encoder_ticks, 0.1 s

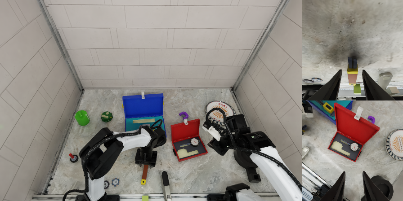R joints 12 56 53 -59 -8 -29, 224 -234 176, 41 24 -88, 66 -74 11, 38. L joints -46 107 65 -58 7 -38, 171 84 23, -21 4 -98, -16 -99 0, 47. Camera -122 66 886, 65 -1 -76, -1 -100 1
2186,2690,2651,1375,1952,1717,38,1521,3260,2786,1391,2129,1619,47

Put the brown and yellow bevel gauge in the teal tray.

2186,2690,2651,1375,1952,1717,38,1521,3260,2786,1392,2130,1619,44
